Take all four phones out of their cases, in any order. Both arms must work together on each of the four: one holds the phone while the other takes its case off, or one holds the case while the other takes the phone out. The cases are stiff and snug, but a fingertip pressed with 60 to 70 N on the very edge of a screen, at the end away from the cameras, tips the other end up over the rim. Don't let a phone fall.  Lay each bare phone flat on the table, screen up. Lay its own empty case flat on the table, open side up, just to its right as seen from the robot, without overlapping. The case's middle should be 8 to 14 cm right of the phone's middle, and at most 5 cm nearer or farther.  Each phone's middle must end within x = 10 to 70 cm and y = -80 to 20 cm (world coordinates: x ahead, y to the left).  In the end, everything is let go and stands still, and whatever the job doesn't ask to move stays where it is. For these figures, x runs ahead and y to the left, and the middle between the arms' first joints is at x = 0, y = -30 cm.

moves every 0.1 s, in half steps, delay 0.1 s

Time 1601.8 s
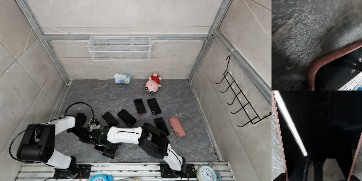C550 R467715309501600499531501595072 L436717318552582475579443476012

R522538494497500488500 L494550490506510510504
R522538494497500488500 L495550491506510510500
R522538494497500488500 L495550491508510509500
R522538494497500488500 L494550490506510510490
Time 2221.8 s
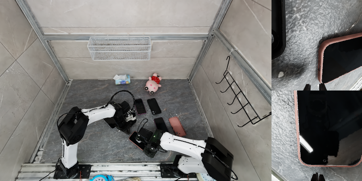C550 R523713308493600506561499579000 L488712334536588468571452449013

R481506511505502509500
R481504511505502509500
R481502511505502509500
R484502512505502509500
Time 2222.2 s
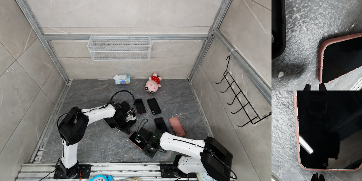C550 R523714308493600506561500579000 L488712334536588468571452449013

R484502512505502509500
R486502508504500507500
R490500506
R493500504
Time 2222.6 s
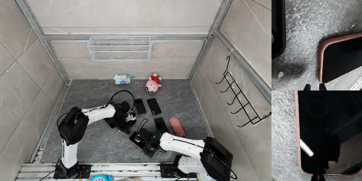C550 R521714309490599508561500579000 L488712334536588468571452449013

hold
hold
hold
R497500502
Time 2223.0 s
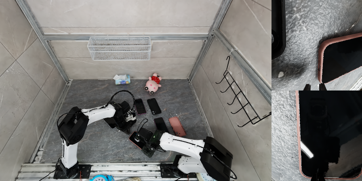C550 R521714309489599509561500579000 L488712334536588468571452449013

R492500507
R491500508
R491496508
R491494508
R491494508
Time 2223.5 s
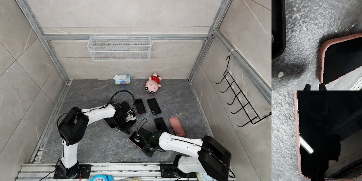C550 R521715309490599508561500579000 L488712334536588468571452449013

R491494508
R491494508
R491494508
R491494508
R492496507
R493496504
